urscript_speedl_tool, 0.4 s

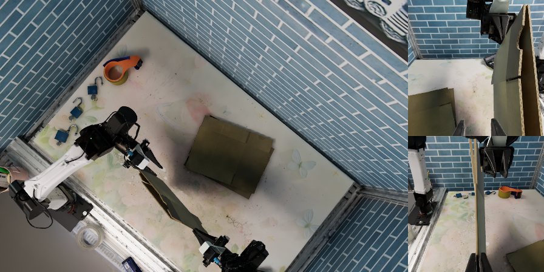R -20 1050 -215, -74 18 64, 65 0 76, 2. L -147 1045 -23, 75 20 -63, -65 0 -76, 24. Camera 1355, 0 100 8, 100 0 0

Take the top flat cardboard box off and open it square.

speedl(in_tool([-0.001, -0.003, 0.001, 0.00, 0.00, 0.00]), a=5) # right
rq_move(255) # right
speedl(in_tool([0.003, 0.004, 0.000, -0.01, 0.01, 0.00]), a=5) # left
rq_move(189) # left
